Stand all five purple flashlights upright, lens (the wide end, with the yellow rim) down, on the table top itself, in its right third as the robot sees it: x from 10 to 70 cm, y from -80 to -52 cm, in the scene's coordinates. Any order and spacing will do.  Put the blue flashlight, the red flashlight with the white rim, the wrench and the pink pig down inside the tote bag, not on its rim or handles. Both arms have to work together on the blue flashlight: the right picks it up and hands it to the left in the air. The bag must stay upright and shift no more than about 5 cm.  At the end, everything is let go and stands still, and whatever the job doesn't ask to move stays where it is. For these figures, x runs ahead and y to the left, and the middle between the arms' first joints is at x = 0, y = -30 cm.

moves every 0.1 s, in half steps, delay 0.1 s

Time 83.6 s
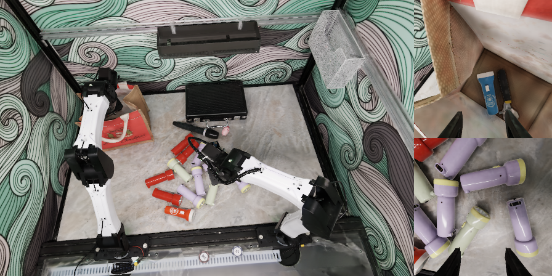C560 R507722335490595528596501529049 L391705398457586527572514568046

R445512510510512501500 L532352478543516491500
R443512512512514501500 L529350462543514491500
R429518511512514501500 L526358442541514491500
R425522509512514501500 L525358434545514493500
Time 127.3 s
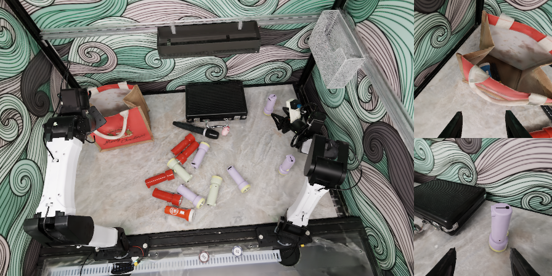C560 R574721408449524583585503552060 L395677369467575557578487561046

R440522418452500471500
R444526414450500470500
R444526412450500470500
R446526410450500470500
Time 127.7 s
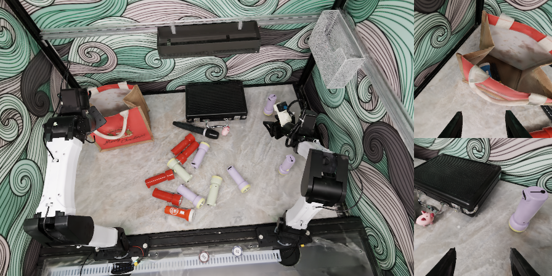C560 R564722397453547575585503552060 L395677369467575557578487561046

R448524406450500470500
R452518406452500471500
R454510411454500471496
R456500415458502471500
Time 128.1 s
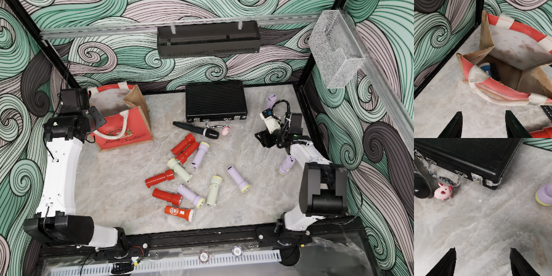C560 R554727384460570559585504552060 L395677369467575557578487561046

R456496415458502471500
R458494413458504471500
R462492413460504473500
R462492411460506473500
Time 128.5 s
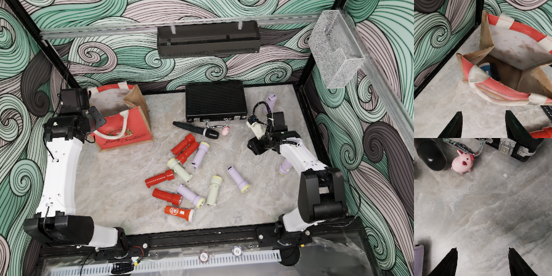C560 R545730373471587541584502554057 L395677369467575557578487561046

R464492407460506473500
R462492407458506471500
R464496409458506471500
R470502414458506473500
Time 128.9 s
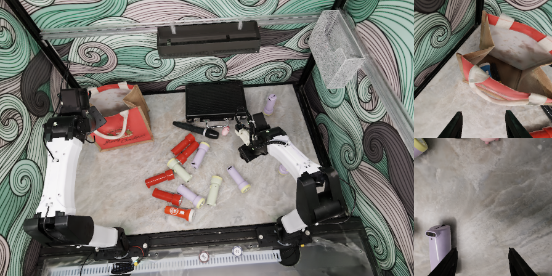C560 R537730361483596524583501555057 L395677369467575557578487561046

R485502429465508478500
R490496437471508480500
R490492445477506484500
R486490449479504486500
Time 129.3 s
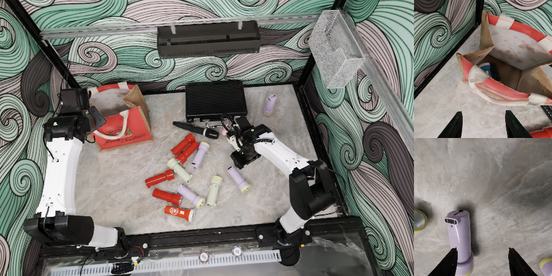C560 R532732352494599508584501554057 L395677369467575557578487561046

R489490455481504489500
R492488465485504489500
R494488470487502491500
R494488472489502491500
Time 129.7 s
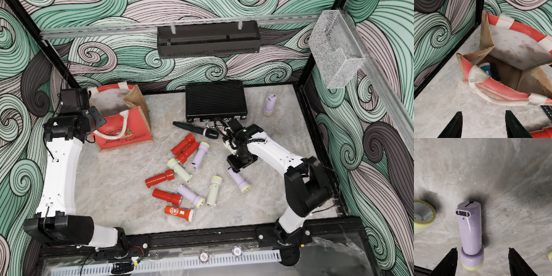C560 R530732347499600501584501554057 L395677369467575557578487561046

R494488472488502493500
R494488472488502493500
R492486471488500493500
R494486475490500493500
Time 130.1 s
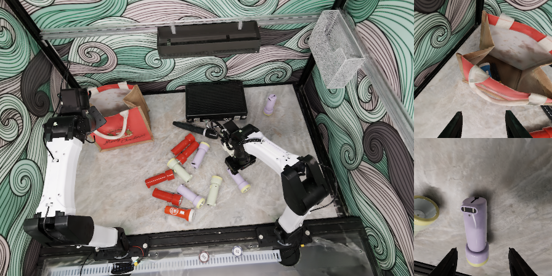C560 R528733345502600497585500553057 L395677369467575557578487561046

R497486480492500495500
R501486484494502496500
R503486486494502498500
R503486486
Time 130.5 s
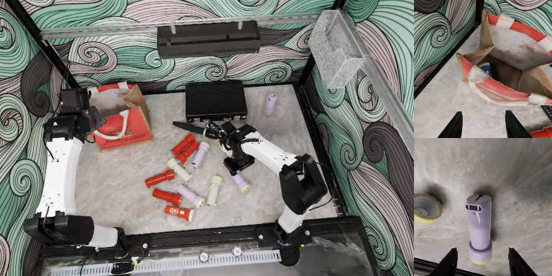C560 R528733343503600495585500553057 L395677369467575557578487561046

R501486488
R501488490
R501492490
R501496492
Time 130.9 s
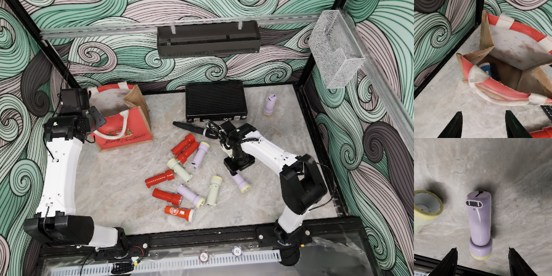C560 R528731343504600494585500553057 L395677369467575557578487561046

R500498496
hold
hold
hold
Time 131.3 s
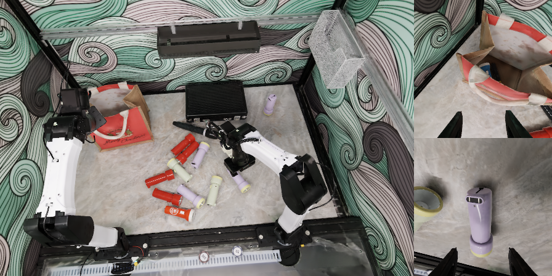C560 R528731342505600492585500553057 L395677369467575557578487561046

R496514500
R494528496502498500500
R492550495
R496562496
R496560502
R496556506
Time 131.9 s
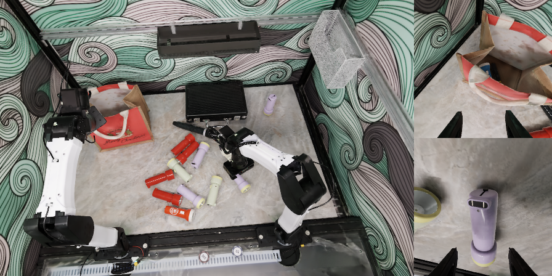C560 R528736340505600492584500554057 L395677369467575557578487561046

R496550506
R496544506
R498538504
R498530504
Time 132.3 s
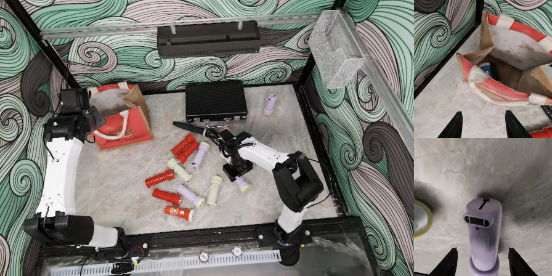C560 R527742341505600493584500554057 L395677369467575557578487561046

R500530500
R500530498
R502534496
R502534496
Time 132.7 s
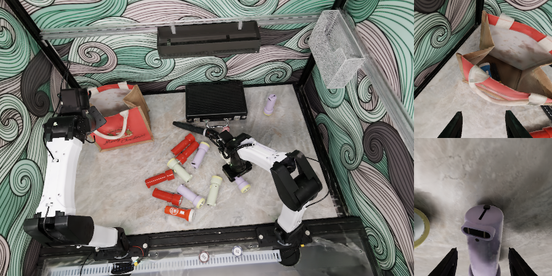C560 R527744341504600494584500554057 L395677369467575557578487561046

R502528498
R502522498
R502518498
R504516496
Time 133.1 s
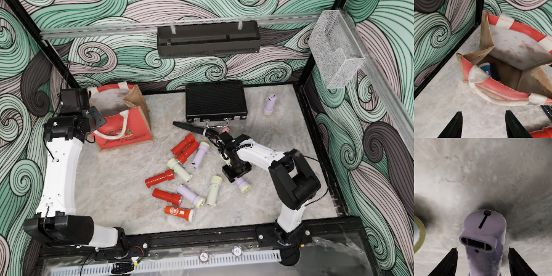C560 R527746342504600494584500554057 L395677369467575557578487561046

R504516494
R504514494
R502508498
hold
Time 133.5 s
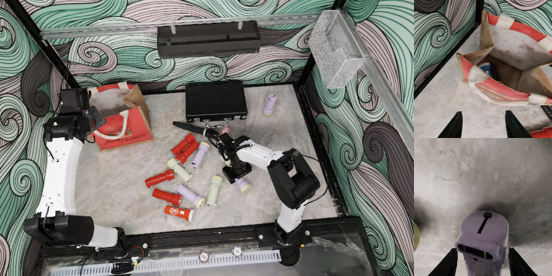C560 R527748341505600493584500554057 L395677369467575557578487561046

hold
hold
hold
hold
R500500500500498500460
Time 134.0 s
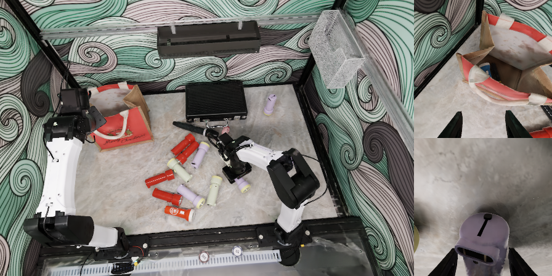C560 R527748341504600493584500554057 L395677369467575557578487561046

R500500500500498500460
R500500498500498500463
R500500498500498500466
R500500498500498500466
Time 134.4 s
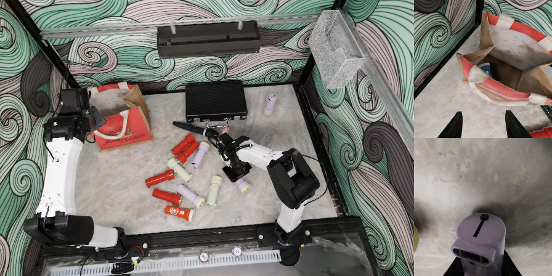C560 R527748341505600494584500554036 L395677369467575557578487561046

R500500498500500500466
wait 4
R502484500
R502468500
R504442502
R504416504502500502490
R512402527513500511490
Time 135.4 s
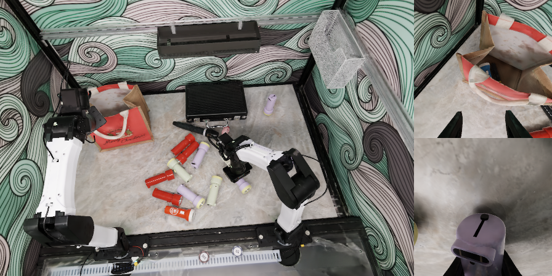C560 R528746340506599492584499554036 L395677369467575557578487561046

R523404544523500518490
R540422557529500520490
R545436567533500522490
R545452575536498527490
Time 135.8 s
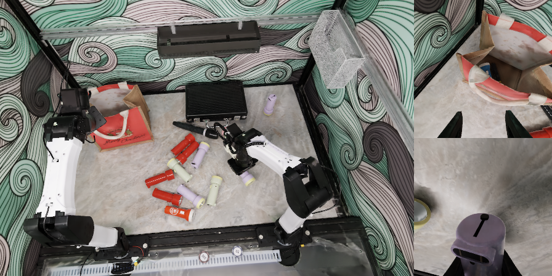C560 R532735346499600502585500552036 L395677369467575557578487561046

R541460579540496529490
R538462585544494529490
R534460591548494529490
R533458597552492532490
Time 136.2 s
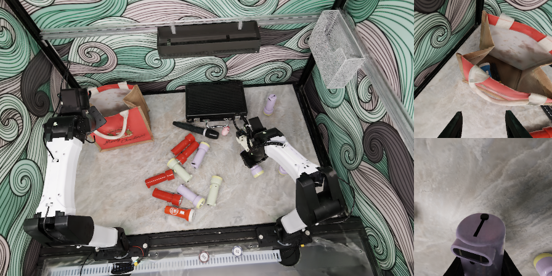C560 R541732354488598516587502550036 L395677369467575557578487561046

R533456599554492532490
R533454601556492532490
R531450602558492530490
R531446604560492530490
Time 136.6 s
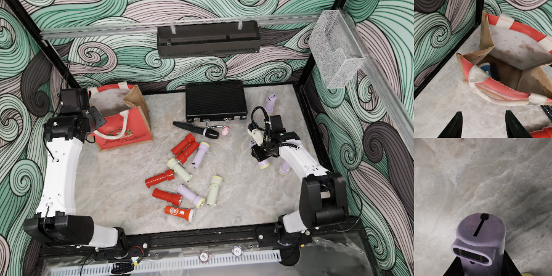C560 R549732365476591533587505549036 L395677369467575557578487561046

R533442607562492530490
R537442607564492531490
R539444605562492528490
R541448603562490528490
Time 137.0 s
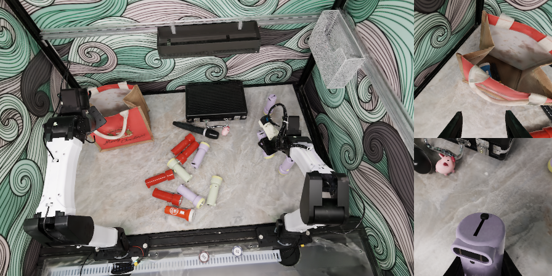C560 R557730376466578552587506549036 L395677369467575557578487561046

R541444603562490528490
R543442601564490527490
R545438597566490527490
R547436596566490525490
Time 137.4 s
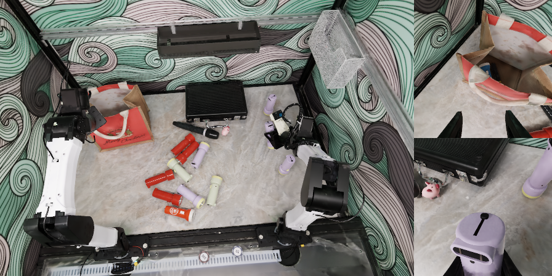C560 R565730388457561566587508549036 L395677369467575557578487561046

R550434592566492527490
R552432590568492525490
R556426590570492525490
R560426590571492521490
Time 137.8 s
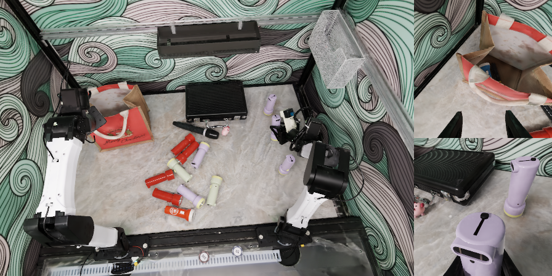C560 R573732399450540577586510550036 L395677369467575557578487561046

R558424584569492517490
R544424561559492510490
R529438540550492505490
R520452527540492501490
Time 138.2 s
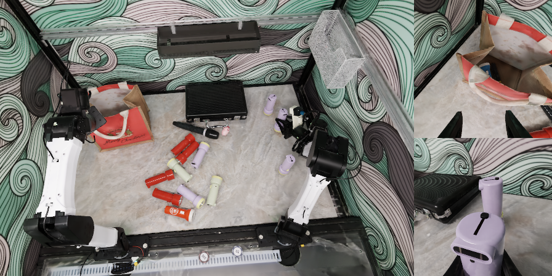C560 R580732409447518583585510552036 L395677369467575557578487561046

R518468523534494500490
R519474517526496498490
R517474511522498498490
R517476509520500495490
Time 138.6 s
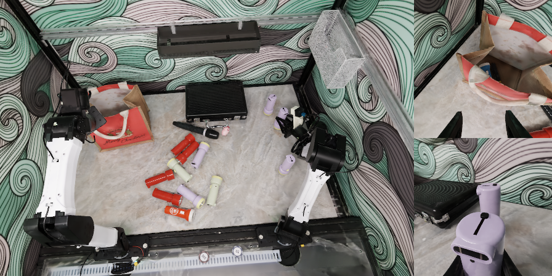C560 R580733411444509582583507555036 L395677369467575557578487561046

R515482509516500495490
R515484509516500495490
R517490511512502497490
R517496511512502497490
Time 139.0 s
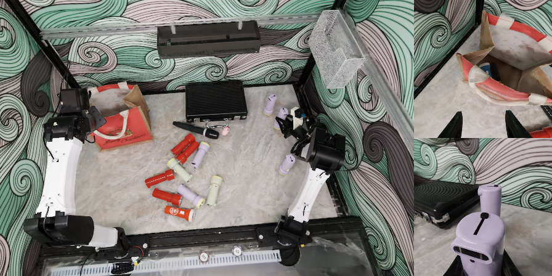C560 R580733411444507582583504556036 L395677369467575557578487561046

R517496509510502499490
R517496509508502499490
R518496507
R518496507
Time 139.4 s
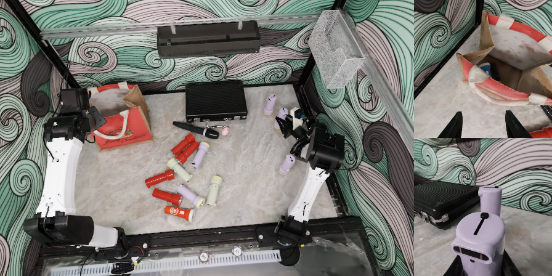C560 R580733412443505582582502557036 L395677369467575557578487561046

R518496507
R518496507
R516496507
R512496503
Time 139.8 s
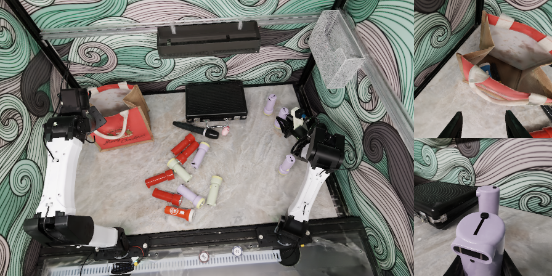C560 R581733412444504582583501556036 L395677369467575557578487561046

R506496502
R502496502
R500496502
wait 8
R500496500500500500526
R500496500500500500526
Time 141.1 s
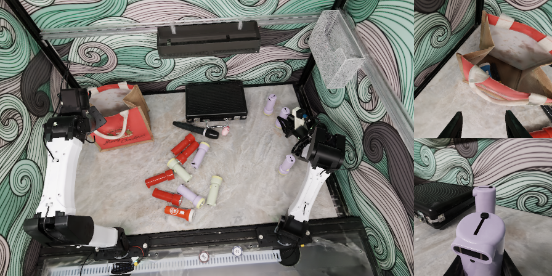C560 R582733412444504583583501556037 L395677369467575557578487561046

R500498500500500500523
R498498500
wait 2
R507490488
R514480477
R527464460
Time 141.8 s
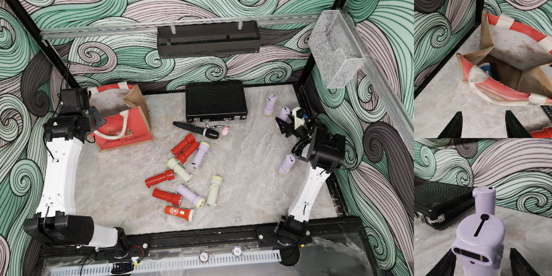C560 R583733412444503583583501556060 L395677369467575557578487561046

R536446444
R527432434498498496500
R511434429494496496500
R475452428487492491500
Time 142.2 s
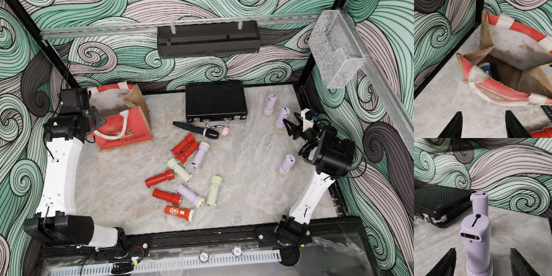C560 R589725405447504585585501553060 L395677369467575557578487561046

R451472430477492488500
R430494435469492486500
R422508438465492486500
R414522444461492485500
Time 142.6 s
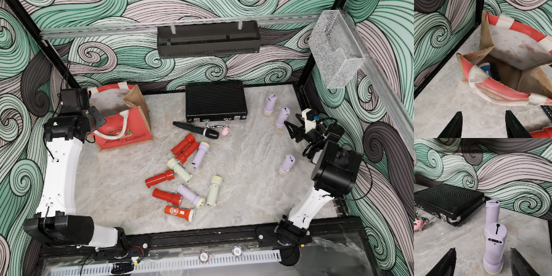C560 R584716396446513583584498555060 L395677369467575557578487561046

R414534444457494485500
R416538442455496483500
R418538440457496481500
R420540436457494481500
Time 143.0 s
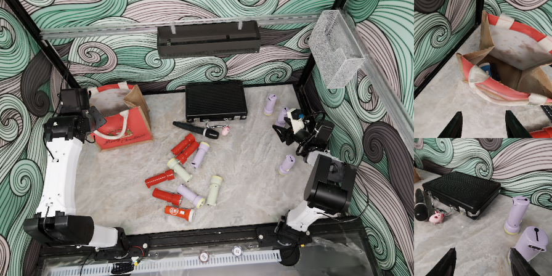C560 R570715390444529577581499559060 L395677369467575557578487561046

R425542433457494479500
R427544431457494479500
R427540431457494479500
R429534431459494477500
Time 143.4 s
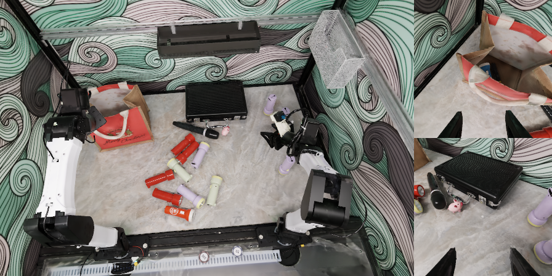C560 R557718382444547568578501563060 L395677369467575557578487561046

R433528431461494477500
R436520435466494476496
R438514438467494478500
R440514436467494478500
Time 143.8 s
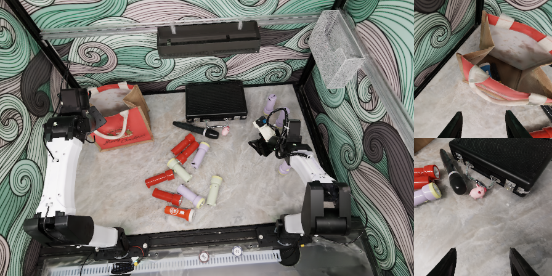C560 R544721373447564555574503567058 L395677369467575557578487561046

R440514436465496478500
R442514434465496478500
R442512434467498478500
R445514432467498478500
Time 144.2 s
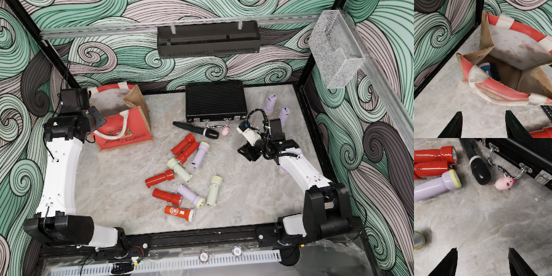C560 R532723365451576542570505572057 L395677369467575557578487561046

R447518432466498476500
R449520432464498475500
R449524432464498475500
R451524430466498476500
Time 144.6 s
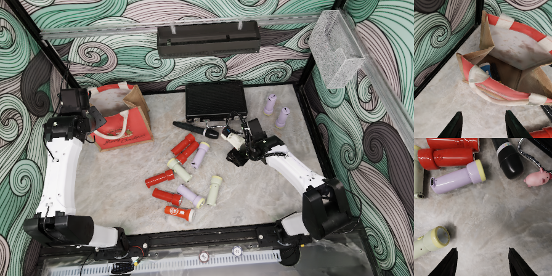C560 R520724357458586529566507575057 L395677369467575557578487561046

R451522428466498474500
R451518428468498474500
R451516428468498474500
R453518429468498474500
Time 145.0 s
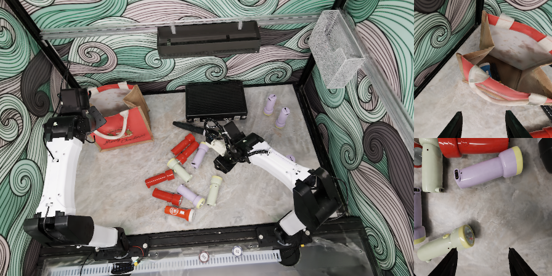C560 R508726348466593515563510577057 L395677369467575557578487561046

R455518429468498474500
R457518427468498474500
R457516425470498472500
R459516425470496472500
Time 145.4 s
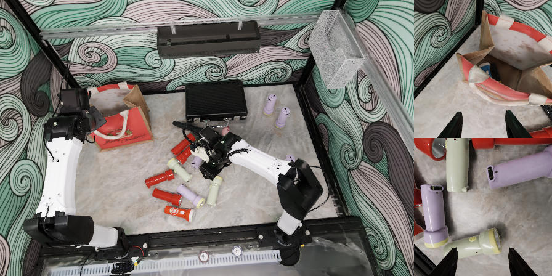C560 R497728340475597502560514579057 L395677369467575557578487561046

R465514429472496472500
R484512441476500476500
R494510445477500478500
R498508450479500481500
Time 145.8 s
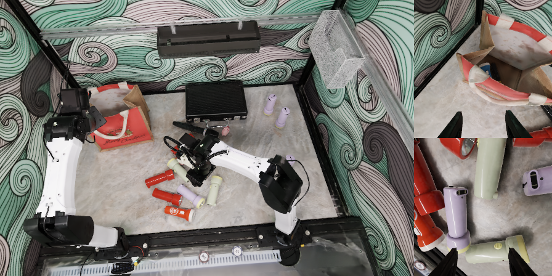C560 R488730333483598493559515579057 L395677369467575557578487561046

R491506453481498483500
R493506455481498485500
R501504460483500485500
R507504464485500487500
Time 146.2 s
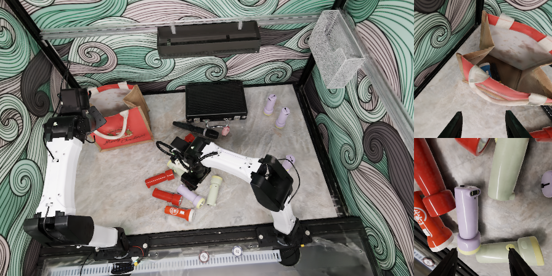C560 R484730329488599488558516579057 L395677369467575557578487561046

R506504466487500487500
R505504464487498487500
R501506464485498487500
R502506466485498487500
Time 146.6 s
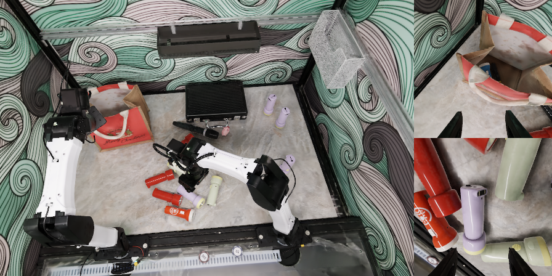C560 R482730327490599486559517579057 L395677369467575557578487561046

R508504470487500489500
R514502473489500489500
R516502475489500489500
R516502477491500491500
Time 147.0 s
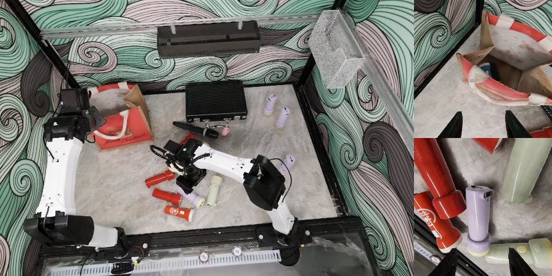C560 R481731326492598484559518579057 L395677369467575557578487561046

R514502479491500491500
R514502479491500491500
R513502481493498491500
R509502487494500494500
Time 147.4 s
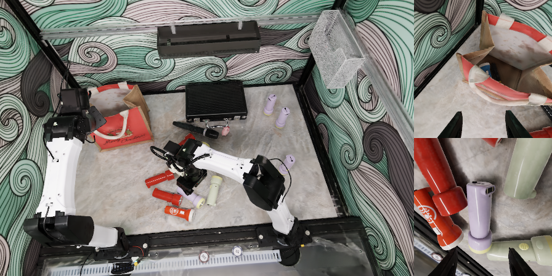C560 R482731324494598482559518579057 L395677369467575557578487561046

R505500492
hold
hold
hold
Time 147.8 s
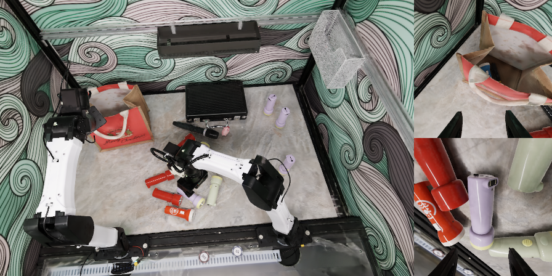C560 R483731323496598480559518578057 L395677369467575557578487561046

hold
R498516498
R496532494
R493552489500498502500
R493564487
R491562491
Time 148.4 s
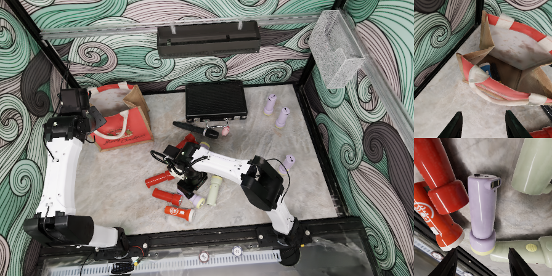C560 R482735321496598480559518579057 L395677369467575557578487561046

R488552497
R488542499
R490536499
R494534498
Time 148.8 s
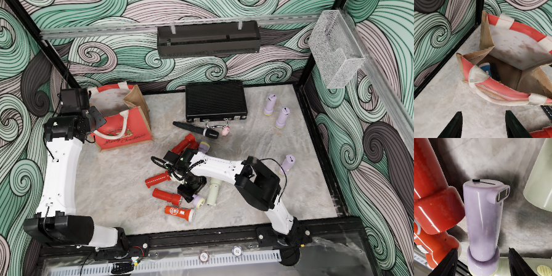C560 R481742320496598480559519579057 L395677369467575557578487561046

R496526498
R498526498
R498526498
R500528496
